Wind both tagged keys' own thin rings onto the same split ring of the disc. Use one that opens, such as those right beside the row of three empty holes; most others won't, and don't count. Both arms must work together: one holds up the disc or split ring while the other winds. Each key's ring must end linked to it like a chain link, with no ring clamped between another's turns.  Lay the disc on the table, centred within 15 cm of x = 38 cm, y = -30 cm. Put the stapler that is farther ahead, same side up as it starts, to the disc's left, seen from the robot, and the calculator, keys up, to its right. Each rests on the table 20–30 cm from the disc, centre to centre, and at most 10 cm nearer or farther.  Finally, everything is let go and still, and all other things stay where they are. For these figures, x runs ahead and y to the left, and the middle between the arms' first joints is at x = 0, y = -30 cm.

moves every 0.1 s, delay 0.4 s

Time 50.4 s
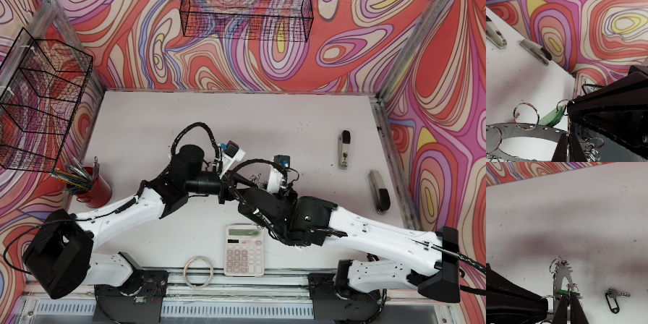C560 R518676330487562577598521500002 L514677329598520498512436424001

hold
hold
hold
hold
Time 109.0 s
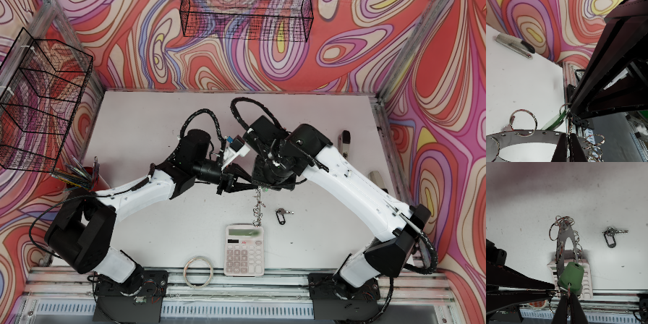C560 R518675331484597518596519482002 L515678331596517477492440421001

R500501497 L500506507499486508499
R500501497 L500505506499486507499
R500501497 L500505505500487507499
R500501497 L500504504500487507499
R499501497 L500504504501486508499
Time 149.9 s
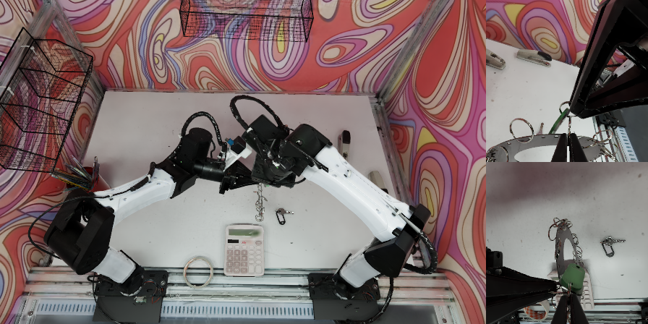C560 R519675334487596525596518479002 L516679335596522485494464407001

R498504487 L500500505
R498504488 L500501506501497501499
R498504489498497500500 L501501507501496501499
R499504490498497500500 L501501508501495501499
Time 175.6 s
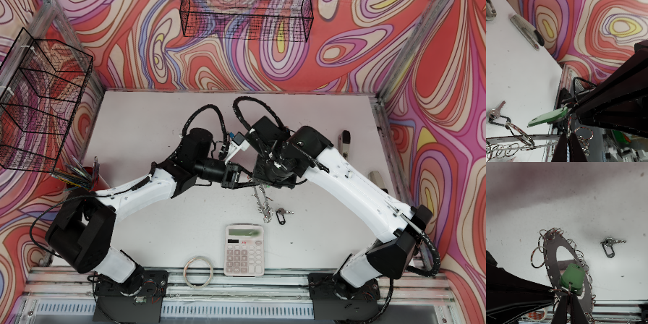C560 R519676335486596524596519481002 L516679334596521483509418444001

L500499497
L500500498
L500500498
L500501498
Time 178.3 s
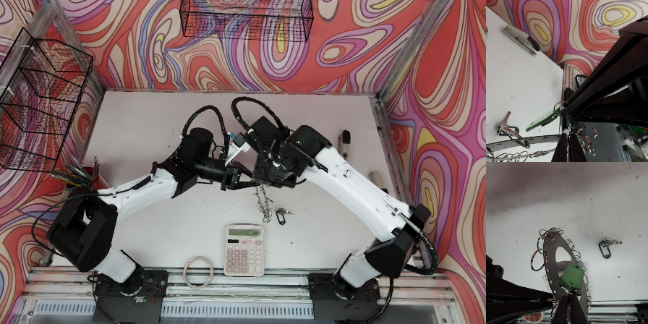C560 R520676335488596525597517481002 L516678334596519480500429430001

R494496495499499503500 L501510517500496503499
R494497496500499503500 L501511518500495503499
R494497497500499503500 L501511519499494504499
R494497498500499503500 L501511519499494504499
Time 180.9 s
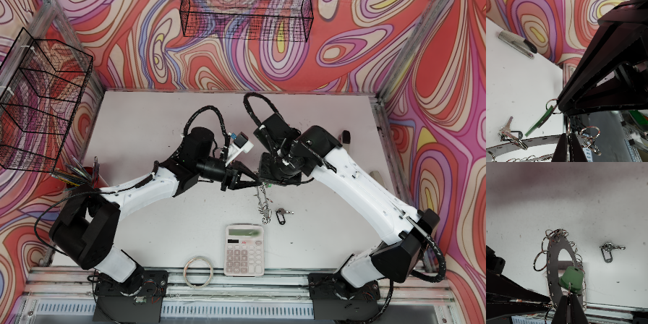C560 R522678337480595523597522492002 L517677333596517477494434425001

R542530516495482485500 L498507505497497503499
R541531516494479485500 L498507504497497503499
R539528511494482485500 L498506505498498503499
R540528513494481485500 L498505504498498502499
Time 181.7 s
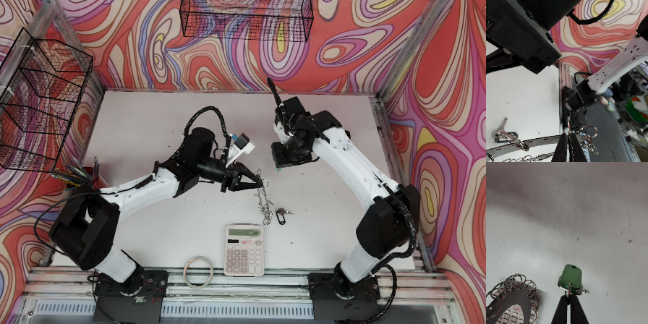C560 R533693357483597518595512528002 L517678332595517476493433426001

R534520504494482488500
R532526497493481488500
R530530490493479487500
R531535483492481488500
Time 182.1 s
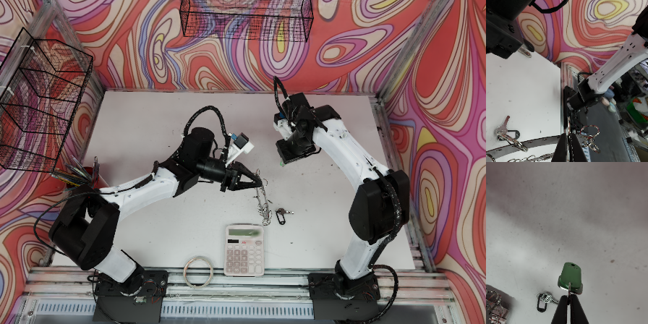C560 R538699365484598515590508543002 L517678332596517476494433426001

R534541476490484487500
R539537470490490488500
R541529469492495490500
R543521467493498491500
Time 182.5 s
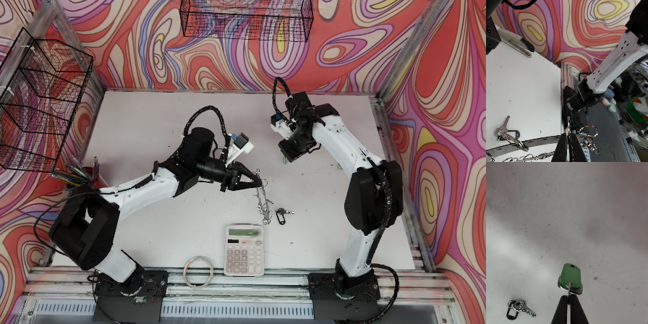C560 R541707370486598514578502562002 L517678332596517476494433426001

R543511466494499492500
R543511463493500491500
R542515461492500491500
R539515463493500492500
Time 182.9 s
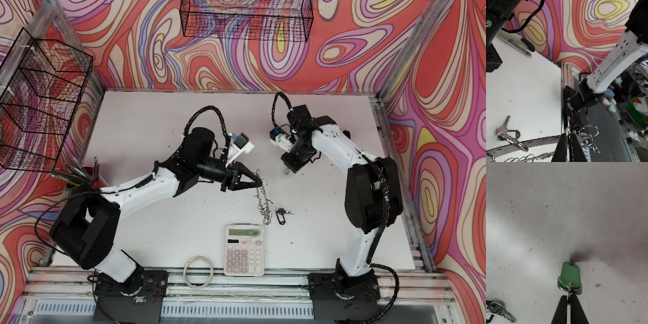C560 R545717366488599510573502569002 L517678332596518476494433426001

R537512467494501492500
R532506473495501493500
R529506475494501493500
R528506474493501493500
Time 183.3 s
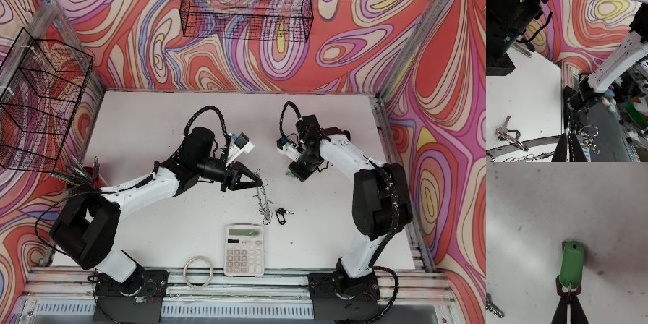C560 R552723359489599509572502569002 L517678333596518476494433426001

R528507472493501493500
R527505472492501493500
R526505473492501493500
R525505474492501493500
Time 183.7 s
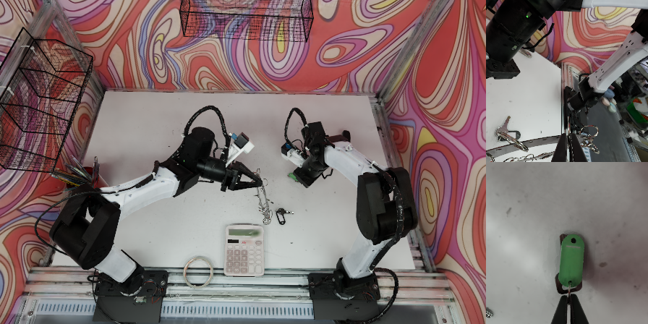C560 R554725358488599511572501569002 L517678333596517477494433426001

R525505473492501493500
R523505473492501493500
R522504475492501493500
R521502476492502493500
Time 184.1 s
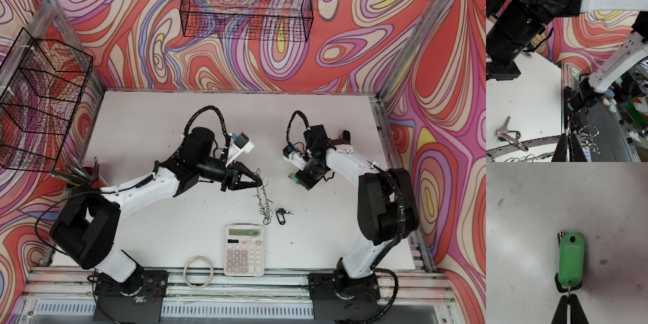C560 R556727357489599511572500570002 L517678333596517477494433426001

R521502475491502493500
R522502474491502493500
R522502474491502493500
R522502474491502493500
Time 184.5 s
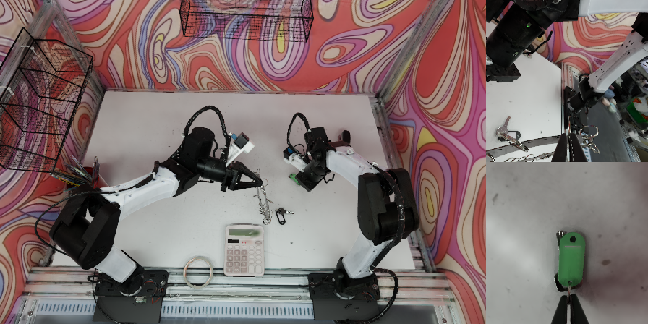C560 R556728357489599512572500570002 L517678333596517477494433426001

R522502473490502493500
R520501475491501493500
R515500478492500494500
R510501482493500495500
R506501486494500497500
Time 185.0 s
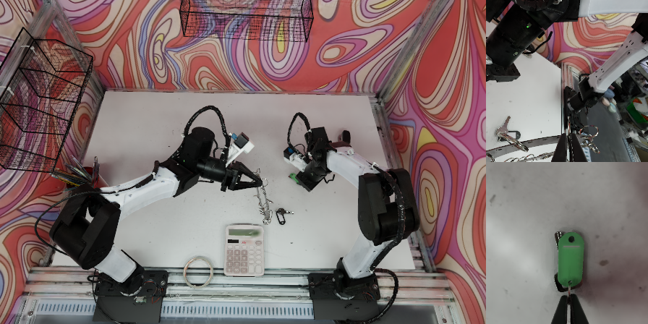C560 R557728356489599512572499569002 L517678333596517477494433426001

R503502490495500498500
R501501494497500500500
R500501498
hold
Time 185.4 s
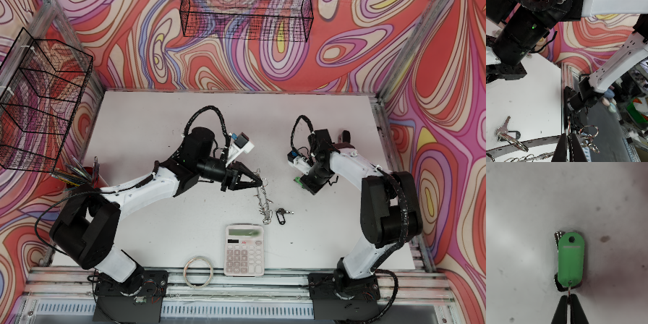C560 R561728353494599508573499569002 L517678333596517477494433426001

hold
hold
hold
hold
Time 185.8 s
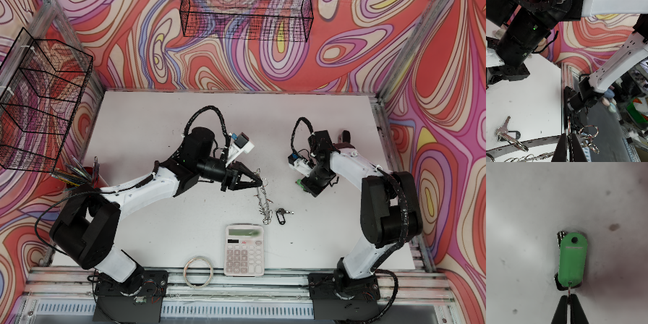C560 R561728350495600505573500569002 L517678333596517477494433426001

hold
hold
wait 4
R500500501500500500514
R500500500500500500508
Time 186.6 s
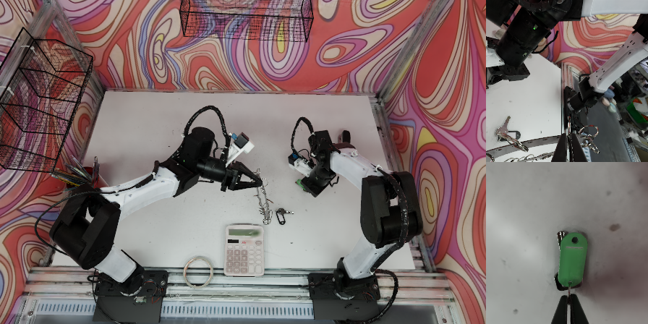C560 R561728350494600505573501569002 L517678333596517477494433426001

R500500500
hold
hold
hold
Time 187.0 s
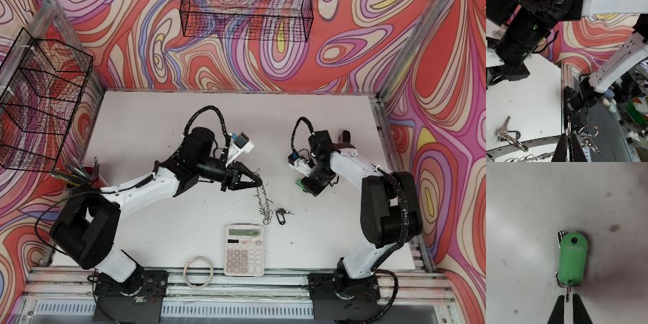C560 R561728350494600505573501569009 L517678333596517477494433426001

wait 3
R500501500505500504500
R500501500510500509500
R500500500514500514500
R498494506518500517500
R495491512521499518500
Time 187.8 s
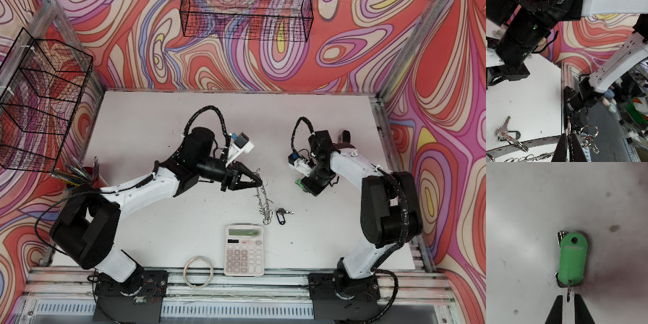C560 R561728350494600505573501569009 L517678333596517477494433426001

R493491513522498518500
R492492512522498518500
R492491513522497518500
R492490514523497518500
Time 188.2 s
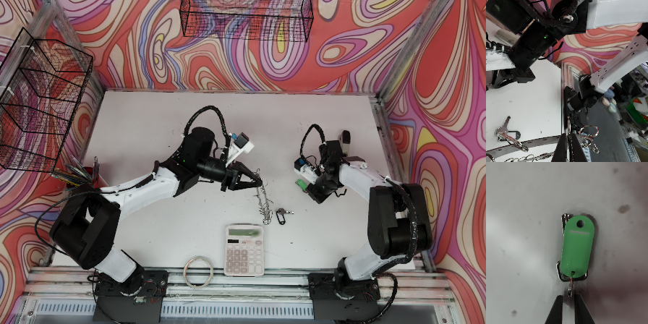C560 R563731347481597516574503567009 L517678333596517477494433426001

R493488514523497519500
R493489512523497519500
R493489511523497518500
R493489510518497513500
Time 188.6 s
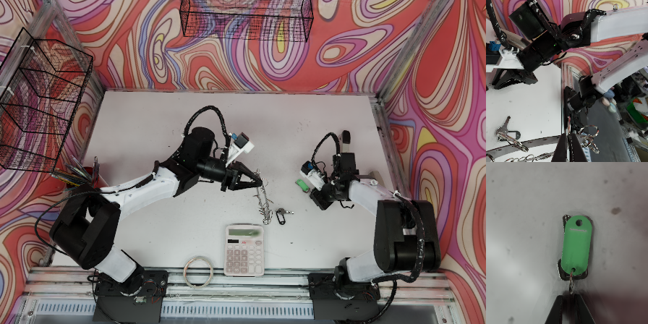C560 R563731347468590530574504567009 L517678333596517477494433426001

R493489509512497507500
R494490509508498504500
R495492508506498502500
R497494505504499502500
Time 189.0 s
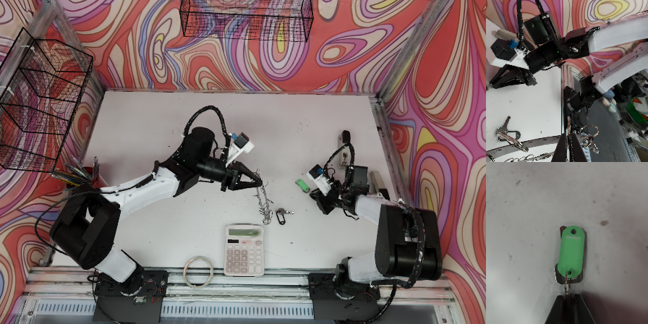C560 R563731348454576546574504567009 L517678333596517477494433426001

R497495503503499502500
R498497502
R498498501
hold
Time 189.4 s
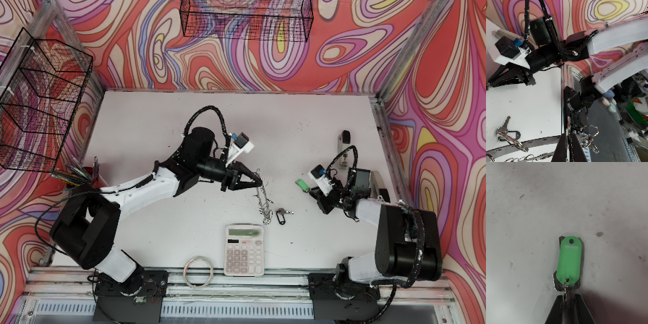C560 R562729350451571551573502568009 L517678333596517477494433426001

hold
hold
hold
R500500499502501502500
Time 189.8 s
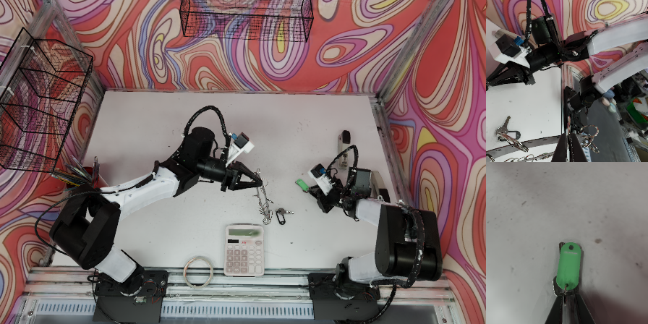C560 R561728351450569552573501569009 L517678333596517477494433426001

R499500499504500505500
R498500500507500507500
R498498503509500508500
R498497505507500506500
R499495506505500504500
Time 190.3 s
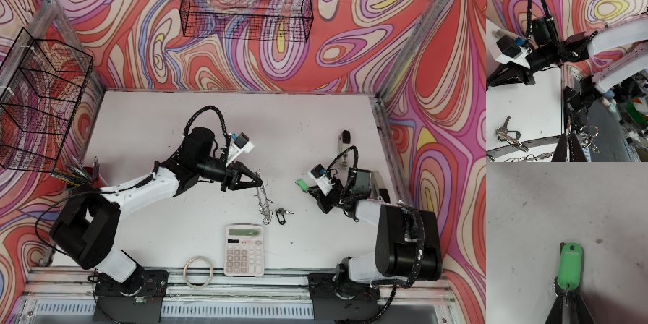C560 R561729350449568552572501569009 L517678333596517477494433426001

R499494507504500502500
R500496504
R501498503
hold
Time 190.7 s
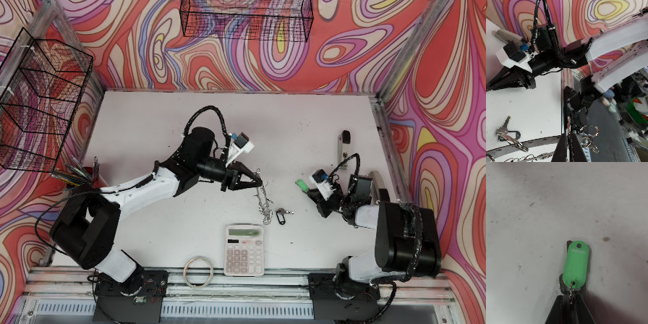C560 R560729349445562556572502569009 L517678333596517477494433426001

hold
hold
hold
hold
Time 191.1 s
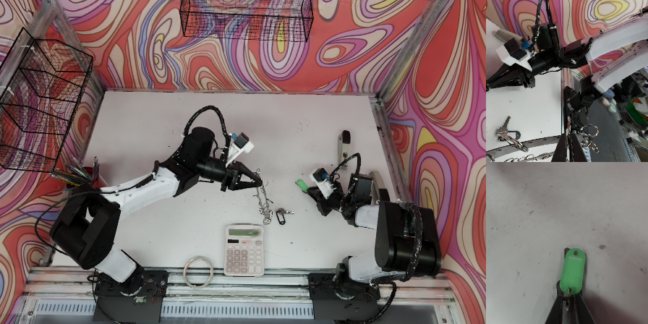C560 R560728350444560557572501569009 L517678333596517477494433426001

hold
hold
R501499501
R501499500
R501499499
R501499499
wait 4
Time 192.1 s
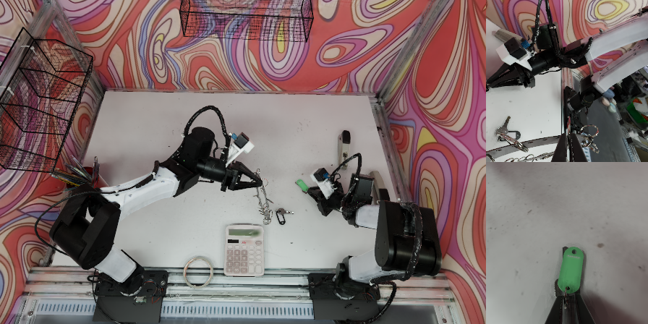C560 R561729350444560557573502569009 L517678333596517477494433426001

hold
hold
R500500499500500499495
R500500499500500499495
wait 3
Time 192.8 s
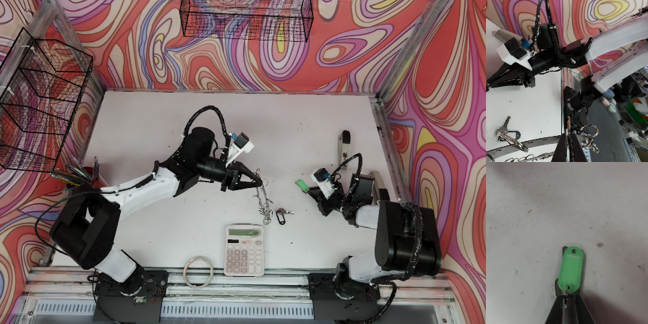C560 R561729350444560557573502569007 L517678333596517477494433426001

hold
hold
hold
hold
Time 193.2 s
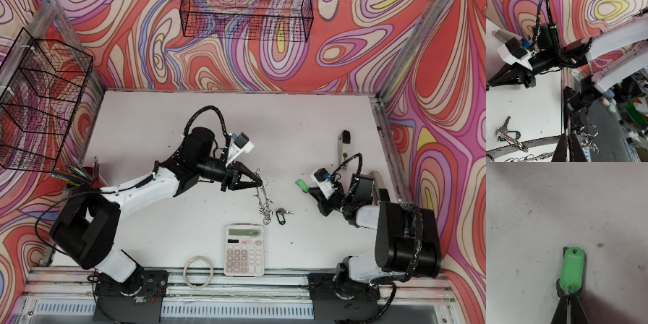C560 R561728350444560557572501569002 L517678333596517477494433426001

hold
hold
hold
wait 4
R500489501500501501500 L499500499498498500499
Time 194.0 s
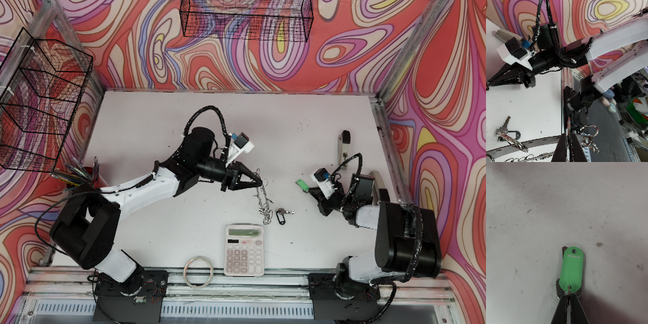C560 R561729350445560558573501569002 L517678333596517477494433426001

R500478503500502501500 L499500498496496501499
R500468505499503501500 L498500497494495501499
R500465507498505502500 L497500497493494502499
R498466505496506502500 L497498496494493502499
R495469500494507503500 L498495496495493501499
R489468495493509504500 L498495496495492501499
R485465492493512504500 L498496497495492501499
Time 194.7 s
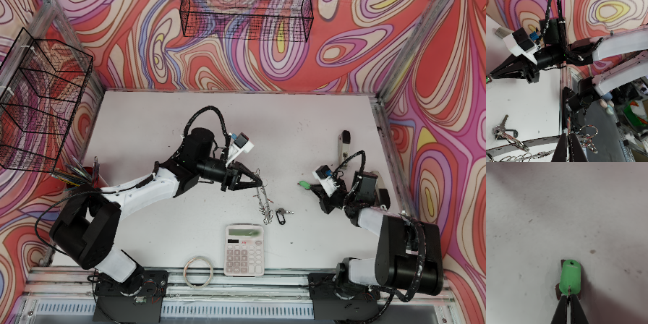C560 R561721351446559560574499567002 L517679333596517477496429429001

R488474493494511504500 L499497497496493501499
R488475492494514504500 L499497496497494501499
R487476490493516504500 L499497496497495501499
R482470487494517504500 L499497496497495501499
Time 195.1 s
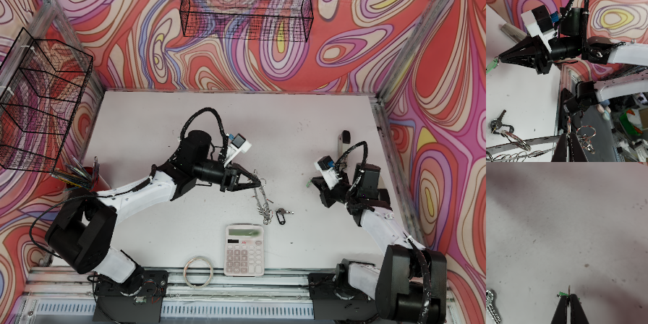C560 R559710351449559563577500563002 L516678333597518482501425434001

R482464488495520505500 L499497495497494501499
R484465489495523505500 L499498495496494501499
R486469490494524505500 L499497495496494501499
R487471490494526505500 L499497496497494500499
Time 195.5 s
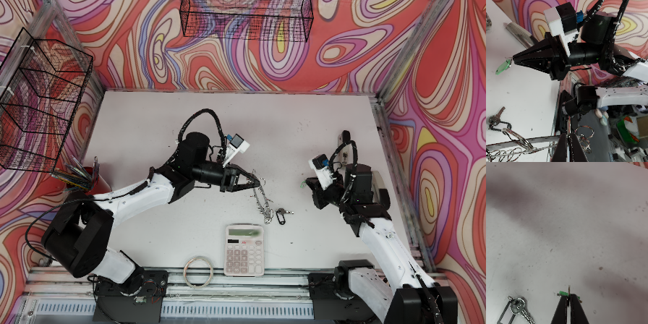C560 R552702346452560564582504557002 L515678333597518485505421438001

R487471491495528505500 L499497496497494500499
R489473492496527505500 L499497495497494500499
R488474494497529505500 L499496496497494501499
R487475494497531505500 L498496496496494501499
